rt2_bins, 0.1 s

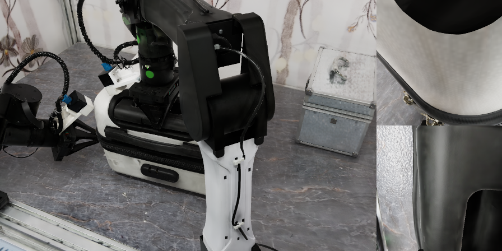R 204 -80 207, 0 -1 -100, 100 6 0, 28. L 210 101 92, 72 -53 -45, -66 -73 -19, 17. Camera -301 -367 642, 72 32 -62, 41 -91 0

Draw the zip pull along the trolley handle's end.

0 128 128 128 128 128 128 213 128 128 128 128 128 128 232
